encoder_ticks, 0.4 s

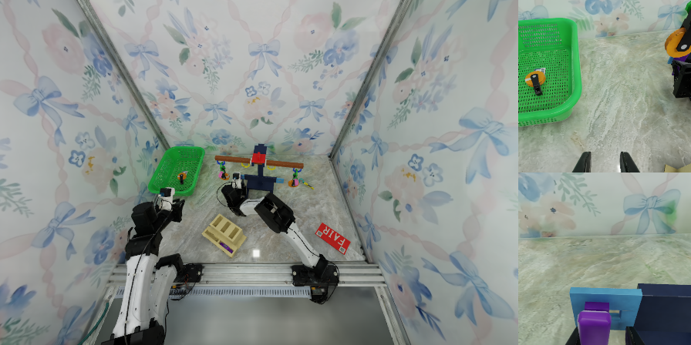R joints 51 139 88 31 56 15, 473 59 81, 97 -10 -21, -10 -99 3, 29. L joints 14 30 33 -29 21 10, 250 300 225, 89 -16 -42, -18 -98 0, 22. Camera -121 -56 898, 63 0 -78, 0 -100 0
2631,3634,3053,2400,2680,2221,29,2204,2391,2419,1717,2292,2167,22

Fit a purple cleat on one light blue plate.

2656,3562,3036,2257,2681,2332,30,2204,2391,2419,1717,2292,2167,23
